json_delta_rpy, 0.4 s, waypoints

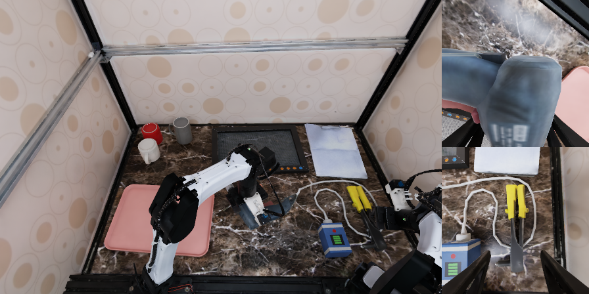R 202 -426 116, 49 1 -87, -1 -100 -2, 80. L 235 25 120, -10 -4 -99, -46 89 1, 77. Camera -143 84 877, 65 3 -76, 2 -100 -3

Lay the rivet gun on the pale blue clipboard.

{"right": {"position": {"x": 10.5, "y": -2.4, "z": -37.1}, "rotation": {"roll": 0.0, "pitch": 0.0, "yaw": 0.5}, "grip": 0.74}, "left": {"position": {"x": 0.3, "y": -0.3, "z": 0.0}, "rotation": {"roll": -0.1, "pitch": -0.1, "yaw": 0.0}, "grip": 0.38}}
